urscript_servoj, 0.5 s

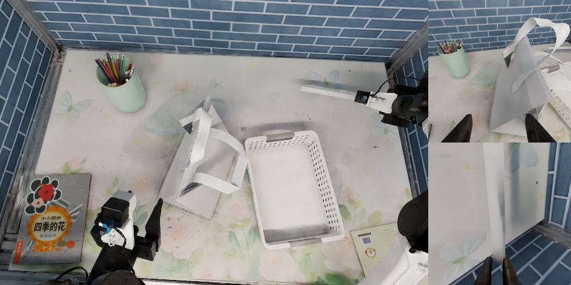R joints -18 134 115 -41 -6 -97, 551 -479 92, 51 -7 -86, 84 -17 52, 12. L joints -67 49 46 -33 -51 -30, 212 132 271, 91 -17 -37, -18 -98 1, 58. Camera 147 -1 796, 34 1 -94, 6 -100 1
servoj([-0.3152, 2.3314, 2.0022, -0.7118, -0.1048, -1.6978]) # right
rq_move(222) # right
servoj([-1.1699, 0.8599, 0.8113, -0.5813, -0.8871, -0.5309]) # left
rq_move(96) # left

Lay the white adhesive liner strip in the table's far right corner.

servoj([-0.3236, 2.4616, 2.0579, -0.7246, -0.0395, -1.6641]) # right
rq_move(255) # right
rq_move(94) # left
